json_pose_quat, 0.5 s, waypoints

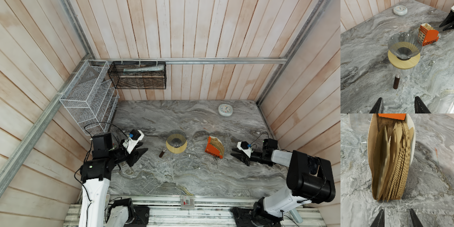R 308 -260 64, 41 80 -44, 90 -43 6, 28. L 234 220 277, 57 -64 -52, -75 -67 0, 37. Camera -65 73 892, 62 4 -78, 2 -100 -3
{"right": {"position": [0.308, -0.260, 0.064], "rotation": [0.261, -0.710, -0.466, -0.459], "gripper": 0.028}, "left": {"position": [0.234, 0.220, 0.277], "rotation": [0.200, 0.797, -0.356, 0.445], "gripper": 0.037}}

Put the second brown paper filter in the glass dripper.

{"right": {"position": [0.302, -0.252, 0.060], "rotation": [0.303, -0.710, -0.443, -0.456], "gripper": 0.027}, "left": {"position": [0.234, 0.220, 0.276], "rotation": [0.203, 0.797, -0.356, 0.443], "gripper": 0.038}}
